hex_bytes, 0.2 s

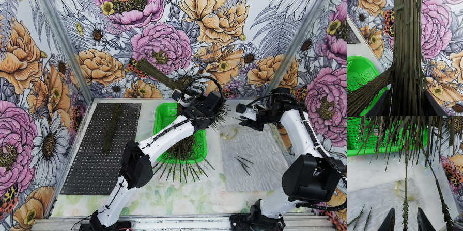R 328 637 528, -47 76 45, 28 -36 89, 31. L 72 550 596, -35 20 91, 53 -77 37, 46. Camera 865, 2 76 65, 100 -2 0

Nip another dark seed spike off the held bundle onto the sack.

8018087FD800800800FFF800800800800800800F63
